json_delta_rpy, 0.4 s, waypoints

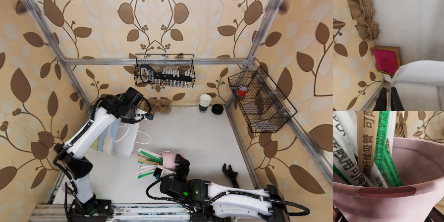R 171 -124 182, 87 19 -45, 49 -25 84, 90. L 384 107 297, 56 6 -82, -82 14 -55, 5. Camera -122 -94 898, 67 3 -74, 4 -100 0

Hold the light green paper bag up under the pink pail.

{"right": {"position": {"x": 4.8, "y": -6.8, "z": 22.2}, "rotation": {"roll": 2.6, "pitch": -4.4, "yaw": -3.6}, "grip": 0.92}, "left": {"position": {"x": -6.2, "y": -2.1, "z": -2.9}, "rotation": {"roll": 0.5, "pitch": 1.1, "yaw": -1.0}, "grip": 0.00}}
